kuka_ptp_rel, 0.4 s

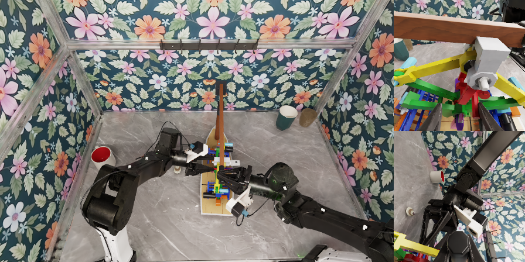R joints 36 71 29 39 -35 -88, 243 -12 235, 33 94 -6, 10 3 99, 18. L joints -20 105 61 7 69 39, 332 15 162, -6 -97 -24, -99 8 -6, 45. Camera -107 72 900, 63 -1 -78, -1 -100 0

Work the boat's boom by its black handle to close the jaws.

R: PTP_REL {A1 -0.02, A2 -0.01, A3 -0.29, A4 0.47, A5 0.09, A6 0.24}
R: GRIP(4.6)
L: PTP_REL {A1 0.05, A2 0.09, A3 0.37, A4 -0.44, A5 0.73, A6 -0.10}
L: GRIP(45.8)
